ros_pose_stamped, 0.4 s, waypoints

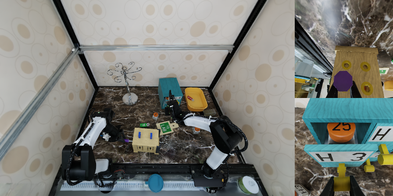R 420 -105 114, 81 5 -59, 8 -100 1, 22. L 161 217 119, -13 -51 -85, 99 -9 -10, 17. Camera -137 68 883, 65 0 -76, 0 -100 1
right_pose: {position: {x: 0.4197, y: -0.1051, z: 0.1141}, orientation: {x: -0.889, y: -0.037, z: -0.455, w: 0.012}}
right_gripper: {position: 0.0224}
left_pose: {position: {x: 0.1613, y: 0.2167, z: 0.1193}, orientation: {x: 0.701, y: 0.658, z: -0.232, w: 0.146}}
left_gripper: {position: 0.0175}

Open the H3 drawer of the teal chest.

right_pose: {position: {x: 0.3499, y: -0.1189, z: 0.1055}, orientation: {x: -0.895, y: -0.032, z: -0.444, w: -0.011}}
right_gripper: {position: 0.0184}
left_pose: {position: {x: 0.1613, y: 0.2168, z: 0.1191}, orientation: {x: 0.701, y: 0.659, z: -0.232, w: 0.145}}
left_gripper: {position: 0.0000}
